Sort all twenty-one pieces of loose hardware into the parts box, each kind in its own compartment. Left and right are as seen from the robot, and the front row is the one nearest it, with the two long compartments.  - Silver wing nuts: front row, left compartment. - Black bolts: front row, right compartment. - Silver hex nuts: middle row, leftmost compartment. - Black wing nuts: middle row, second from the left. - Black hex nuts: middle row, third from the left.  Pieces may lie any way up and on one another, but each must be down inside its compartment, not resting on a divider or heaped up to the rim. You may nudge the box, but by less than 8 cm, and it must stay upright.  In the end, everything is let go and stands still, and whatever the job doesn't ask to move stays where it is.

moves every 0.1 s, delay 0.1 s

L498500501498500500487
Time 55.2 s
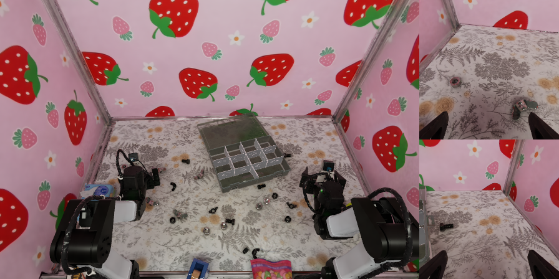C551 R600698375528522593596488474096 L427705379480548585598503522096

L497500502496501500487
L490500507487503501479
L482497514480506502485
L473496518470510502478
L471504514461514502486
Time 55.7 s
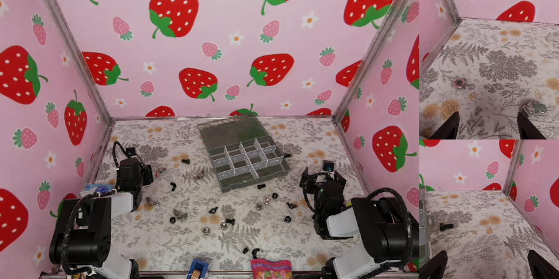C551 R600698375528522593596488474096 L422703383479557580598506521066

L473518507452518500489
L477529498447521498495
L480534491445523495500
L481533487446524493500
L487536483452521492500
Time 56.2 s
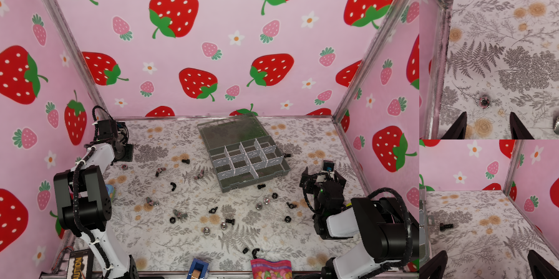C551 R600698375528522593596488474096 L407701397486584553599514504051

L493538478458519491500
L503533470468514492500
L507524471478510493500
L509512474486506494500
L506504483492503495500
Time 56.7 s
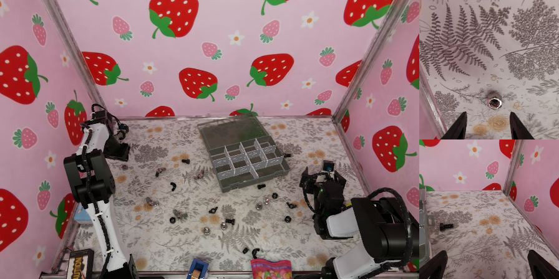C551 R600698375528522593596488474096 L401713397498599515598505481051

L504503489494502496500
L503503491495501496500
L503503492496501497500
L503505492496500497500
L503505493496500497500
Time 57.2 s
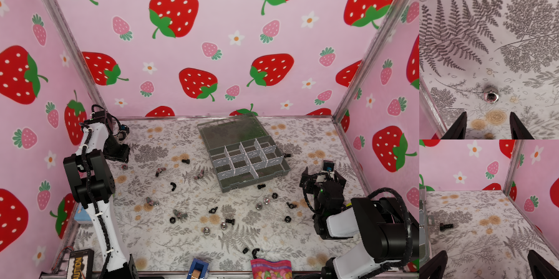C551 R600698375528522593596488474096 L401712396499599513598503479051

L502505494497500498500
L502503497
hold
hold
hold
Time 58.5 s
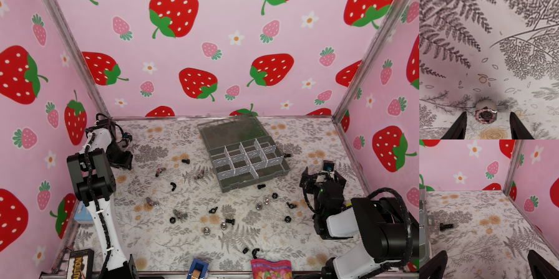C551 R600698375528522593596488474096 L402723394502600508598500479051

L499504503
L500504501
L500504501
L500504500
L500504500
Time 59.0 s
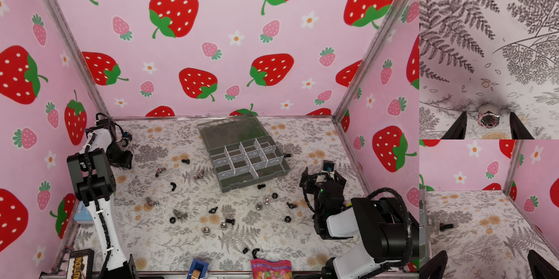C551 R600698375528522593596488474096 L402723395502600509598501479051

L500503500
hold
hold
hold
hold
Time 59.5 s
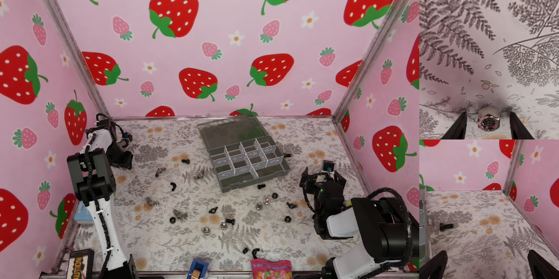C551 R600698375528522593596488474096 L402724395501600510598501479051

hold
L500500499499500500460
L500500499499500500460
L500500499499500500467
L500500500499500500478
L500500500499500500478
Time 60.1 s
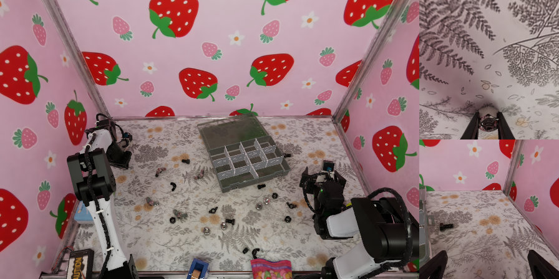C551 R600698375528522593596488474096 L402724395501600510598501479023

L500500500500500500478
L500495499
L500490499
L508470496500499499490
L515449495501498499490
L537433494503495498490
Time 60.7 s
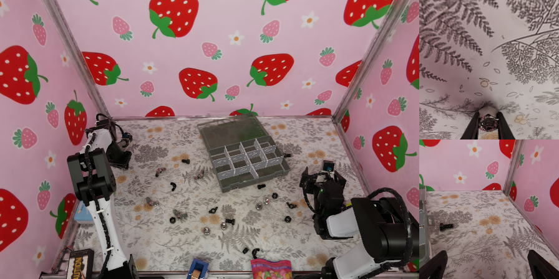C551 R600698375528522593596488474096 L402723394502600507598499479023

L559421494505491497490
L581430494507489497490
L591447493507487495490
L592471490505484494490
L587485491503482493490
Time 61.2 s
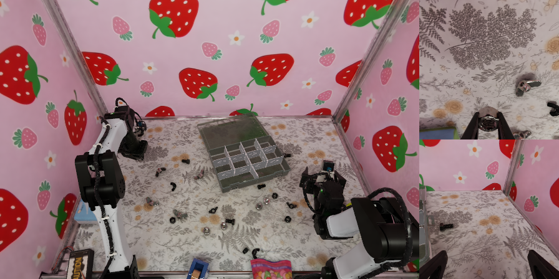C551 R600698375528522593596488474096 L423705393503599511599499483023

L584488495504480493490
L585484500507480493490
L586479502509480492490
L587477503510480491490
L586477504510479491490
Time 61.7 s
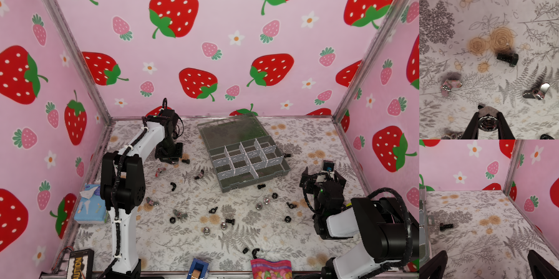C551 R600698375528522593596488474096 L463706388507599510600493499023

L586477506510479492490
L586479509510479492490
L585488507508480492490
L570499507506482493490
L556504509505484493490
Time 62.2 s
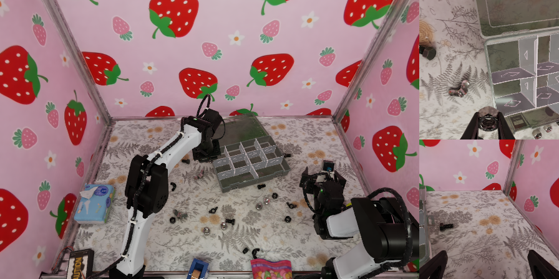C551 R600698375528522593596488474096 L499701388514597519598483514023

L533520513504487496490
L519534517504490497490
L509538518504493499490
L506538516504495499490
L503524512503496499490
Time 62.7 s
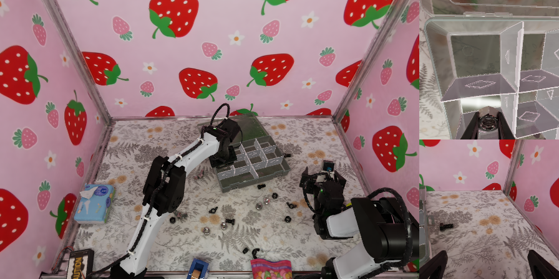C551 R600698375528522593596488474096 L511713389515597520595481523023

L500511508502496499490
L500500508503497498490
L499497507503497499490
L499497506502498499490
L499497506502498499490
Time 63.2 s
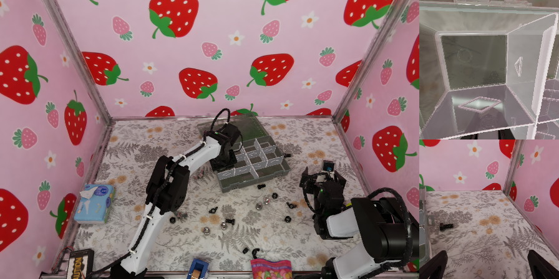C551 R600698375528522593596488474096 L512720390514597519595481525023

L499497506502498499490
L499496506502498499490
L499496505502498499490
L500496504502498499490
L501497503
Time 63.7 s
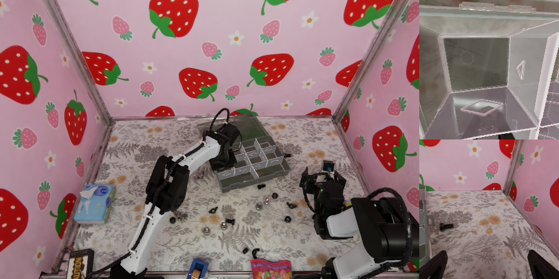C551 R600698375528522593596488474096 L511720391514597520595481526023

L501497502
L500497501
L500498500
L500498500
L500498500
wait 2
L500498499
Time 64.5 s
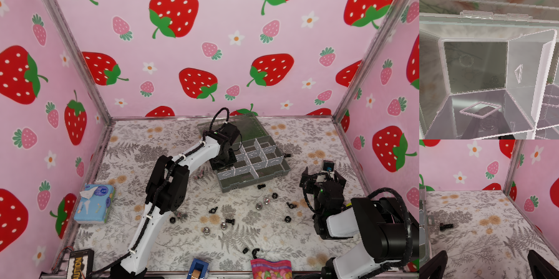C551 R600698375528522593596488474096 L511720392514597521594480527023

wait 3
L500498500
L500498500
L501497500
L501497500501500500514
L501497501501500500506
L500497501501500500505
L500497501
L500497501
L500497500
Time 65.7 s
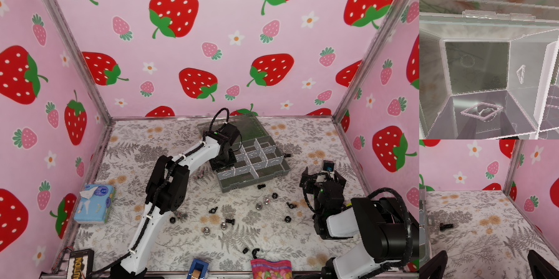C551 R600698375528522593596488474096 L511720392514597521594481527029

L500498500
L499493499
L499488498
L496469493
L492452488
L483443483498500501500
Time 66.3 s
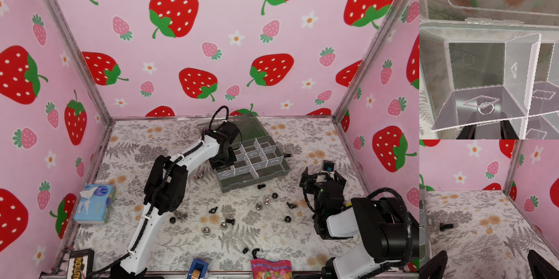C551 R600698375528522593596488474096 L511716391515596522594480527029

L476439482497500501500
L456458478494500504500
L437480475490500506500
L419504471486500509506
L413518469483501510506
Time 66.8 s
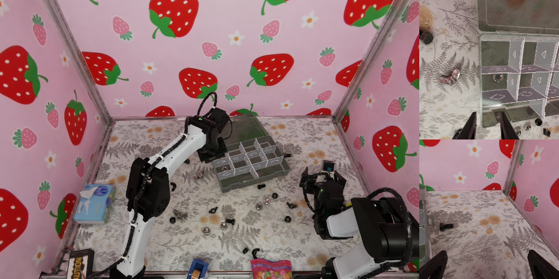C551 R600698375528522593596488474096 L497696385513597522594481529030

L416532468483503509511
L421539469484505508508
L435543473487505506512
L450541482491505503508
L473530492496506501500
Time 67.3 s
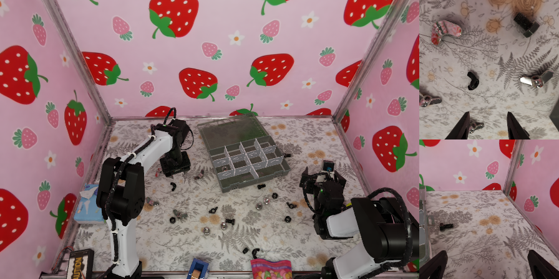C551 R600698375528522593596488474096 L463707373501600502594499535047

L488519498498505500500
L499509502500505500500
L501506500499503500500
L500506497498503500500
L500506495497502501500
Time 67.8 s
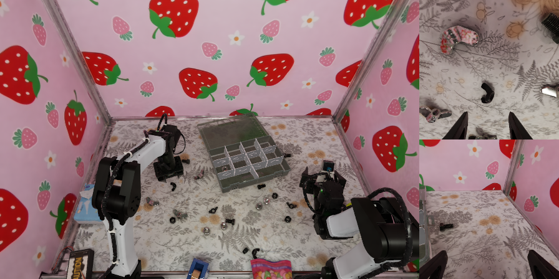C551 R600698375528522593596488474096 L458712373501600502595499532049

L500506494497502501500
L500505495497502501500
L500505495497502501500
L500504496
L500504497
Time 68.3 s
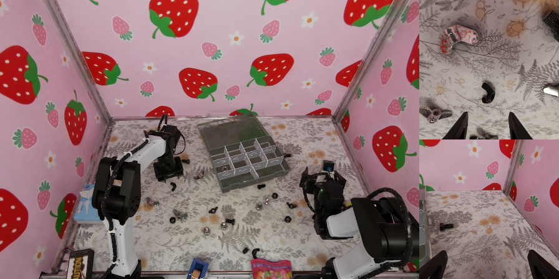C551 R600698375528522593596488474096 L458713373500600502595499531049

L500504497
L500504497
L500504497
L500504497
L500504497
L501504498
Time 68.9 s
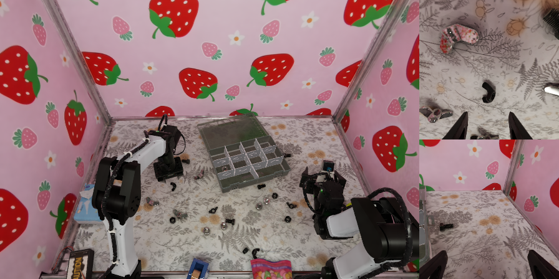C551 R600698375528522593596488474096 L458713373500600501595499530049

L500504498
L500503499
hold
hold
hold
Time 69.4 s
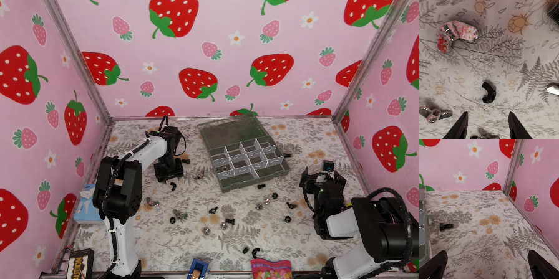C551 R600698375528522593596488474096 L458714372500600500595500530049

hold
L500505500500501500500
L501511500500503499500
L502523500500504499500
L502533502501504499500
L503528505502503499500
L504518508504502499500
L504505511505502498500
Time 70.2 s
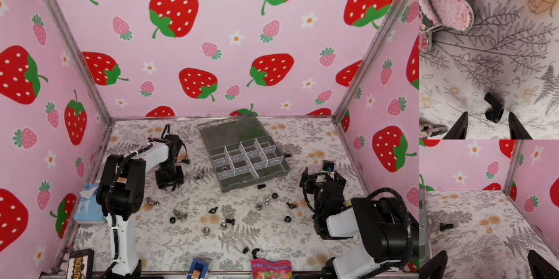C551 R600698375528522593596488474096 L457723369499600495596503527049

L504500511505501498500
L503499508504501498500
L503499506503501499500
L502499505
L502498505
